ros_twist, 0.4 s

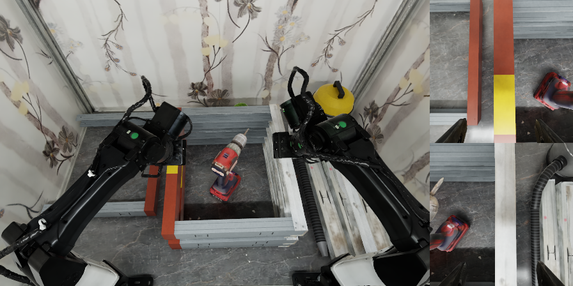R 321 -194 272, 48 0 -88, 1 -100 1, 70. L 315 148 264, 49 0 -87, 0 -100 -1, 70. Camera -81 20 876, 57 -1 -82, -2 -100 -1

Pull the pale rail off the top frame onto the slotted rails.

right_twist: {linear: {x: 0.044, y: -0.018, z: -0.123}, angular: {x: 0.00, y: 0.00, z: 0.00}}
right_gripper: {position: 0.069}
left_twist: {linear: {x: 0.039, y: -0.007, z: -0.119}, angular: {x: 0.01, y: 0.02, z: 0.03}}
left_gripper: {position: 0.070}
